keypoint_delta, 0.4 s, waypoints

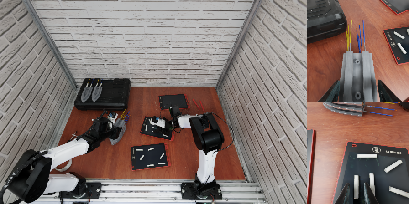R 22 878 477, -76 65 8, 10 -1 100, 21. L -219 811 458, 28 65 70, 93 0 -37, 57. Camera 910, 1 78 63, 100 -1 0

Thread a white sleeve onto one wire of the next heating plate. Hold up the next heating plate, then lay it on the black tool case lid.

R500512502501501490501503499 L501506499502502498494502500
